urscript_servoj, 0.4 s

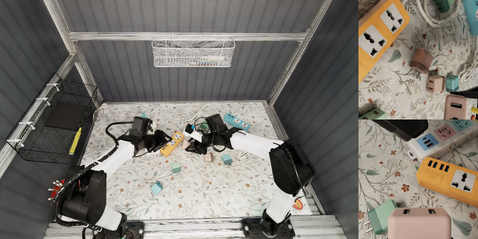R joints 30 104 67 -15 -37 -30, 333 7 128, 12 78 -62, 97 -24 -11, 39. L joints -16 87 55 -16 31 -44, 350 112 149, 39 -65 -65, 10 -67 74, 46. Camera -114 66 874, 64 -2 -77, -3 -100 0
servoj([0.5194, 1.8100, 1.1772, -0.2549, -0.6492, -0.5166]) # right
rq_move(149) # right
servoj([-0.2820, 1.5203, 0.9626, -0.2861, 0.5456, -0.7757]) # left
rq_move(132) # left

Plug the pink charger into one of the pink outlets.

servoj([0.5070, 1.8688, 1.2671, -0.2552, -0.7389, -0.5565]) # right
rq_move(255) # right
servoj([-0.3137, 1.4344, 0.8778, -0.1526, 0.6227, -0.8569]) # left
rq_move(131) # left
